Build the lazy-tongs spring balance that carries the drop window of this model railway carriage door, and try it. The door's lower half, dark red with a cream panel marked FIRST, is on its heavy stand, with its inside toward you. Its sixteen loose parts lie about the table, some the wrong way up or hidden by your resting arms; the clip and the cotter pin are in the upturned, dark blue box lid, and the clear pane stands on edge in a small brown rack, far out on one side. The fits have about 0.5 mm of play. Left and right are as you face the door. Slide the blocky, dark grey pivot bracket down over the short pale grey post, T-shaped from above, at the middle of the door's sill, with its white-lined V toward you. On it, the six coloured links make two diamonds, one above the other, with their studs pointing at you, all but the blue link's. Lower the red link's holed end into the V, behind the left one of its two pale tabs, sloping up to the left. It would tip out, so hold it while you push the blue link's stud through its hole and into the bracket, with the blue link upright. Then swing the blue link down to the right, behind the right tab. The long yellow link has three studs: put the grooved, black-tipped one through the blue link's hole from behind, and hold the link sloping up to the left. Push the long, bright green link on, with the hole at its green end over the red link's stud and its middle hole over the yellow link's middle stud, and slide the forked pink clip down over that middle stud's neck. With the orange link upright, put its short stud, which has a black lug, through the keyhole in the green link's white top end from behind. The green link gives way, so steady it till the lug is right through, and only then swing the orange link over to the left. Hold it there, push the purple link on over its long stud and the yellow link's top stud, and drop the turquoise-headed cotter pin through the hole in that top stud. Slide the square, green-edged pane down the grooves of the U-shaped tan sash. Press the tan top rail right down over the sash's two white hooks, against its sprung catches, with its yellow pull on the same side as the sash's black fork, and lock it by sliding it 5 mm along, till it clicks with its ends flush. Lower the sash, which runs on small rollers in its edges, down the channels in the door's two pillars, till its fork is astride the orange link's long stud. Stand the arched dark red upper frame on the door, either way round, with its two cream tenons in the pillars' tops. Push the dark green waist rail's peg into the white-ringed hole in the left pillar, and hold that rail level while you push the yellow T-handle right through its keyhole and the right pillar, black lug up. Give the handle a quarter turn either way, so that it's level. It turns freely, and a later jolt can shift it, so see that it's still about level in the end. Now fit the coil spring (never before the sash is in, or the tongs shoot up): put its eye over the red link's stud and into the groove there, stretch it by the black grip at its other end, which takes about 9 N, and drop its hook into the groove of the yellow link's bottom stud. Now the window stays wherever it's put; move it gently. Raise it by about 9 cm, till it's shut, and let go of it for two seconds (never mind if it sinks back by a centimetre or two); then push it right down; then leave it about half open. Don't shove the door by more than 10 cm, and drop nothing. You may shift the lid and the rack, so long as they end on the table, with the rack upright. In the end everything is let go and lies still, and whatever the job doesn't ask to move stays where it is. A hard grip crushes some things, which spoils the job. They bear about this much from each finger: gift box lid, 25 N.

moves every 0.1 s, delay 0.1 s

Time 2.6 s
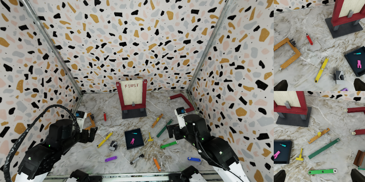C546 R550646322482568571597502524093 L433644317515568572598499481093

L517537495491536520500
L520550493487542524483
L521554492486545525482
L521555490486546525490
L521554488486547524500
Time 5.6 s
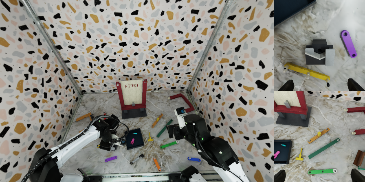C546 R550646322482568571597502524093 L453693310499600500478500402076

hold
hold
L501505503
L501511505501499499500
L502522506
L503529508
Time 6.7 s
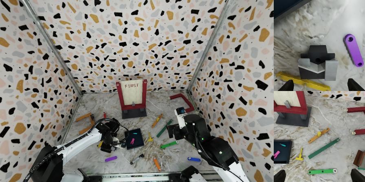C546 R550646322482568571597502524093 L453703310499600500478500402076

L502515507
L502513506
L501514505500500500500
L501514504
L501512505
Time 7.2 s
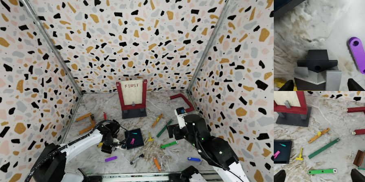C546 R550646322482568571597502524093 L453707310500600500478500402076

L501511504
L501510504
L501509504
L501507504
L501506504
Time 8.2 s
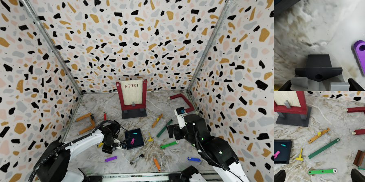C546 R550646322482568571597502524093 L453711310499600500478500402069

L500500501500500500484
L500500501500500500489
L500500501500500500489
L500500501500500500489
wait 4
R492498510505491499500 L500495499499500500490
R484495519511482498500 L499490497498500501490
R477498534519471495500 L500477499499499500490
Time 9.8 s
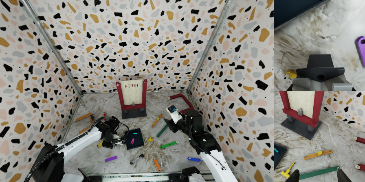C546 R545655340458553574580482558051 L454700315504600506485507401057

R470497548548462485492 L538462546525468467490
R471495546550464484500 L542463550528466463490
R473498544551467483500 L540462551529465462490
R474500542552469483500 L540458554530465461490
R476504539552472483500 L539452557533464461490
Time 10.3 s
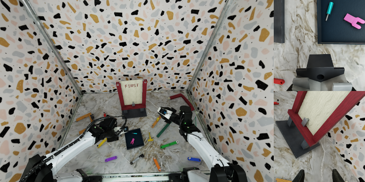C546 R536667360435531569545443568040 L463693329525589538527532409057

R477507537552473484500 L538446558535464460490
R478510536552475484500 L536443557536463459490
R479509538552477484500 L533442557536462459490
R479508537551479485500 L530444555535462459490
R479511535547480486500 L526444552535462458490
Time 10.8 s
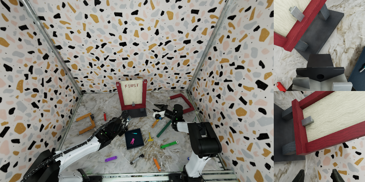C546 R528681376419512557514409539040 L476686345528560575570541441057

R483511526537484489500 L523442548535462458490
R486511519527488492500 L522439546536463458490
R491505509517492495500 L524435545536465458490
R494501504509495497500 L524435541535467459490
R496501501504497499500 L519444531529473465490
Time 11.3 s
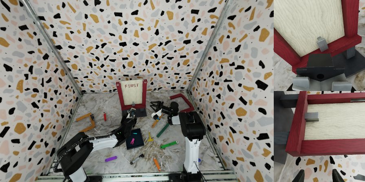C546 R524686386411502546500400504040 L487682363506526596595527486057

R497502501 L516454521523480471490
R497502502 L507463509517487478490
R497504502 L503469502512492484490
R498504502 L501474497509496487490
R498505501 L503477497508498489490
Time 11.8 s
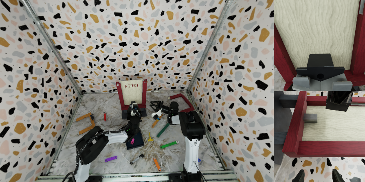C546 R524685386411500545499400500040 L491675372490508599599509509057

R498503501 L505478497507499490490
R498502500 L505480497506499491490
L505482497505500492490
L504487498504500494490
L501491499502500496490
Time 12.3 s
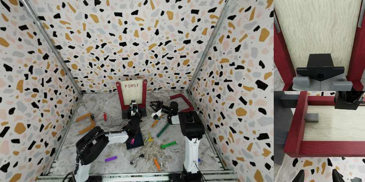C546 R523685386411501545499400500040 L492671371489504599599502511057

L500494500
L500497500
L500497500
L500498500
L500498500
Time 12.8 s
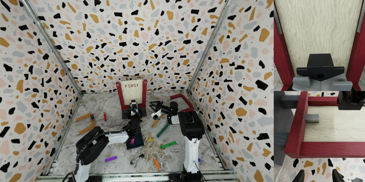C546 R523686386410501544499400501040 L492670371489503599599499511057

L500498500
hold
hold
hold
hold
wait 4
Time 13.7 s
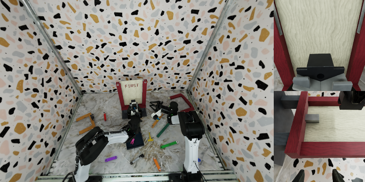C546 R523686386410501544499400501040 L492669371489503599599499511057

hold
L498502505
L496503511
L496507519
L496512525
L497517522
L500527520498501504490
L503531516497502504490
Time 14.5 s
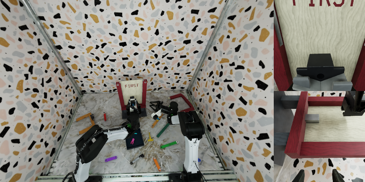C546 R523686386410501544499400501040 L490666377487501599599496513057

L503529516498502504490
L501526513498501503490
L500524511
L501523509
L501524507
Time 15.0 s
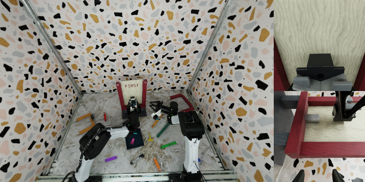C546 R523686386410501544499400501040 L490671380488502599599498512057

L501524506
L500522505
L500521505
L500520504
L499520504
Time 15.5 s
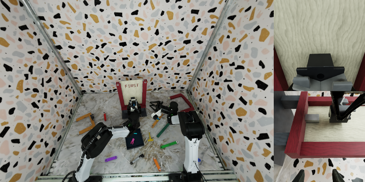C546 R523686386410501544499400501040 L491674381488502599599498512057

L499519504
L499518504
L499518504
L499519504
L499517503
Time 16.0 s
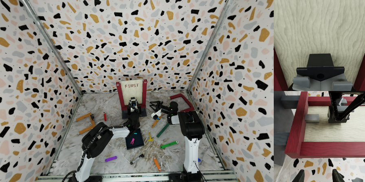C546 R523686386410501544499400501040 L491675381488502599599498512057

L500510502
L500502500
hold
hold
hold
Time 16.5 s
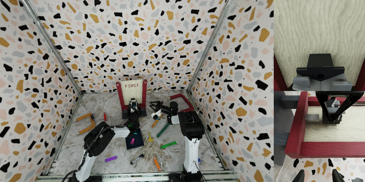C546 R523686386410501544499400501040 L491679382489503599599499511057

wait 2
L500502499
L501503499500501500490
L502504499
L503505498
L503506498
L502507499
L503508498
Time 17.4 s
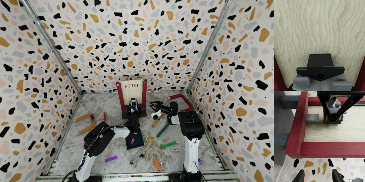C546 R523686386410501544499400501040 L491678382489502599599498511057

L502508498
L502507498
L502507498
L502507499
L503507498
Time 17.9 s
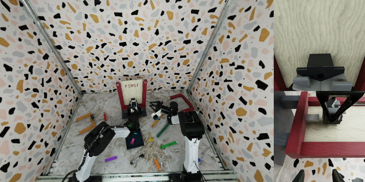C546 R523686386410501544499400501040 L491679382489502599599498511057

L502507499
L501505499
hold
hold
hold
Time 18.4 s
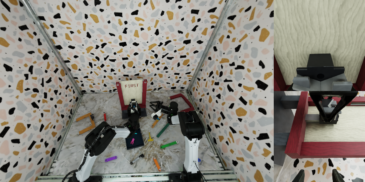C546 R523686386410501544499400501040 L491681382489503599599499511057

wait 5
L501500500
L501501500
hold
hold
L500500500
hold
hold
L500501500
hold
hold
L500502500
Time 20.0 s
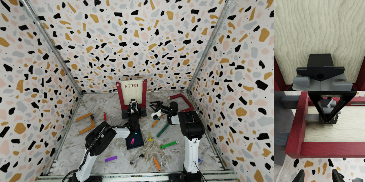C546 R523686386410501544499400501040 L491681382489502599599499511057

L500502500
L500503500
L500504500
L500506500
L500507500
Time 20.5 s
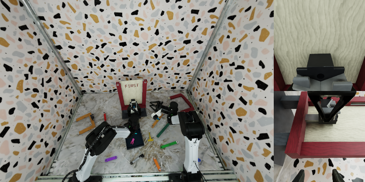C546 R523686386410501544499400501040 L491682382489502599599499511057

L499506500499500501490
L499504500
L499504500499500501490
L499505499
L499507499498500502490
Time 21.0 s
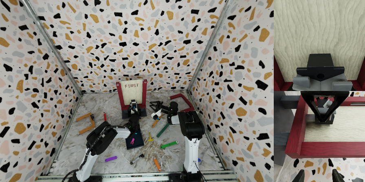C546 R523686386410501544499400501040 L491684382489503599599500511057

L499508499498500502490
L498509499497500503490
L498511499497500503490
L498513499497500503490
L498515499496500504490
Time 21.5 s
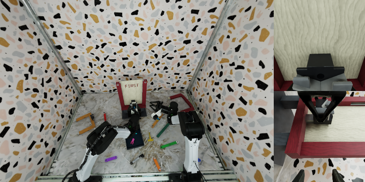C546 R523686386410501544499400501040 L491685382489504599599500511057

L498515499496500504490
L498513499497500503490
L498513499497500503490
L498513499497500503490
L499512498496500504490
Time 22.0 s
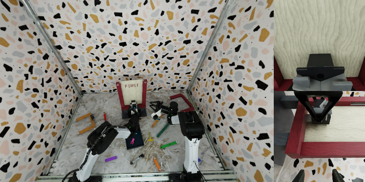C546 R523686386410501544499400501040 L491686382489504599599501511057

L499512498496500504490
L498511498496500504490
L498511499497500503490
L498511499497500503490
L499511499497500503490
L499510498497500503490
L499510498497500503490
L498511499497500503490
L498512499497500504490
L498514499496500504490
L499516498496500504490
L499518498496500504490
L499520498496500504490
L498522498495500504490
L498524498495500505490
L498525498495500505490
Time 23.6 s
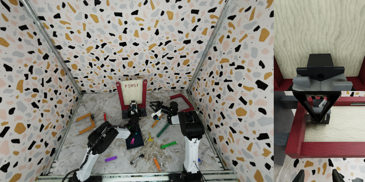C546 R523686386410501544499400501040 L491686382490503599599500510057

L499527498494499505490
L499528498494499506490
L499528498494499506490
L499529498494500506490
L499529498494500506490
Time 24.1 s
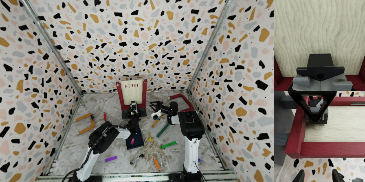C546 R523686386410501544499400501040 L491688382490502599599499510057

L499529498494500506490
L498529498493499506490
L498528498493499506490
L498529498493499506490
L498530498493499506490
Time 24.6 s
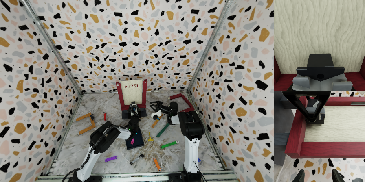C546 R523686386410501544499400501040 L491690382490502599599499510057

L498531499493499506490
L498531499493499507490
L498531499493499507490
L498532499493499507490
L497532499493499507490
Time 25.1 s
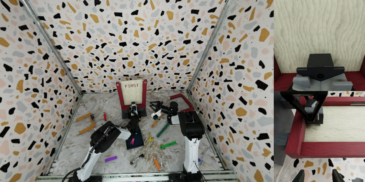C546 R523686386410501544499400501040 L491690382490501599599499510057

L497532499492499507490
L498532499492499506490
L498533498492500506490
L498532498492500506490
L498532499492499506490
L497532498492499506490
L497532498492499506490
L497533499492499506490
L498531498492499506490
L498530498493499506490
L498527499493500505490
L499524499494500505490
L499521499495500504490
L500518498495500504490
L499515499496500503490
L500512499497500502490
L500509499498500502490
L501507499
L501507499498500501490
L501505499
L501505499498500501514
L501505499498500501512
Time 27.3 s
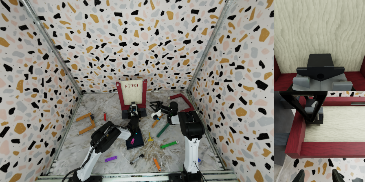C546 R523686386410501544499400501040 L491690382490501599599499510058

L501504499499500501509
L502494501
L502493502502500497500
L502493502502500497500
L502493502502500498500
L502494502502500498500
L502494502502500498500
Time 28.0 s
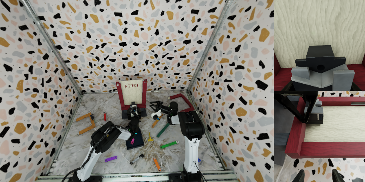C546 R523686386410501544499400501040 L491693381490504599599502510069

L501494501
L501494501
L501494501
L501494501
L501494501
L501494501
L500495501
L500497500
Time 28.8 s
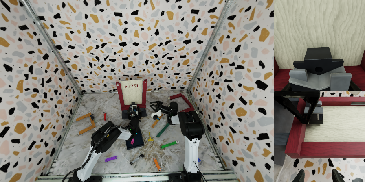C546 R523686386410501544499400501040 L491692382490503599599501510069

hold
hold
hold
hold
hold
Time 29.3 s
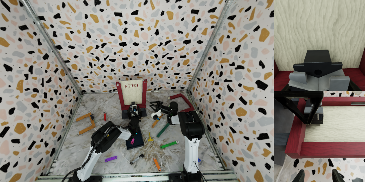C546 R523686386410501544499400501040 L491692382490502600600500510069

hold
R505501498493503502500 L499501495
R509502495486506505500 L500501492
R514504487473510509500 L499503482498500500500
R519501483464514513500 L500503472497499499500
R522499479459517516500 L489507461487498499500
R526502479455520517500 L476506455479496498500
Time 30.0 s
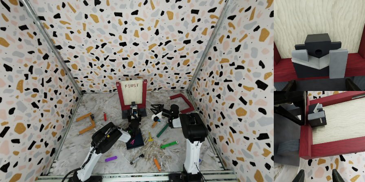C546 R525689379413507549508404526040 L491697376492507599600504508069

R527507478453522518500 L450501458465493496500
R527511477451523518500 L432502461455491495500
R527513475452524519500 L421503472447492495466
R528515473451525519500 L412510477439493496466
R528517471451527519500 L408513486435494495482
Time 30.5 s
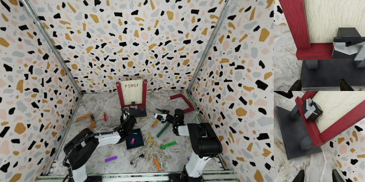C546 R534689368425521562536434566040 L476690366491541591599498511044

R528518469452528519500 L409504492434494491500
R528520467452530519495 L410504496435494489500
R528522465452532519495 L414509495437495489500
R528523463453533518500 L425531492440497490500
R529523461454535518500 L438551484442500492500
